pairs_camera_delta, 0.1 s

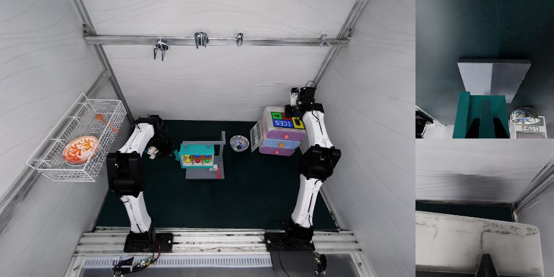R 466 -156 952, 12 -13 98, 99 -5 -12, 0. L -177 90 863, 41 59 69, -1 -76 66, 10. Camera 865, 1 -64 -76

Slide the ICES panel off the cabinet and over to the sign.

R: position x=+25 y=-1 z=-21 rotation rx=+0.4 ry=+3.0 rz=-5.2 | L: position x=+0 y=+0 z=+0 rotation rx=-0.1 ry=+0.0 rz=+0.0 grip=-10
